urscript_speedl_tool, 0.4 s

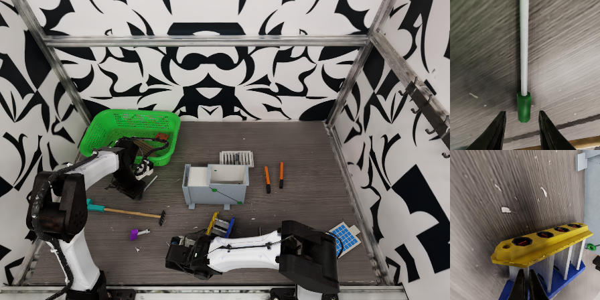R -38 835 255, 4 86 51, 29 -50 82, 4. L -327 858 452, 1 100 0, 87 -1 -50, 34. Camera 884, 1 79 62, 100 -1 0

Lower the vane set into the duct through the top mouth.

speedl(in_tool([0.069, 0.046, -0.123, 0.23, 0.00, 0.09]), a=5) # right
rq_move(255) # right
speedl(in_tool([-0.002, -0.003, -0.017, -0.05, 0.42, -0.03]), a=5) # left
rq_move(158) # left
